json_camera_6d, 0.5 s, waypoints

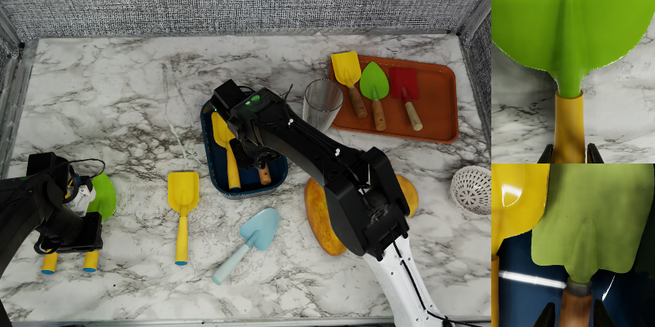R 31 -13 936, 9 27 96, 93 -36 1, 28. L -310 163 849, 12 48 87, 99 -9 -9, 23. Camera 881, 0 -41 -91
{"right": {"position": [0.031, -0.013, 0.936], "rotation": [-0.347, -0.894, 0.283, 0.934, -0.358, 0.015], "gripper": 0.028}, "left": {"position": [-0.310, 0.163, 0.849], "rotation": [-0.035, -0.875, 0.483, 0.992, -0.087, -0.086], "gripper": 0.023}}

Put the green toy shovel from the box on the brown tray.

{"right": {"position": [0.039, -0.009, 0.941], "rotation": [-0.354, -0.886, 0.300, 0.930, -0.368, 0.011], "gripper": 0.028}, "left": {"position": [-0.308, 0.169, 0.854], "rotation": [-0.039, -0.863, 0.503, 0.992, -0.095, -0.086], "gripper": 0.000}}
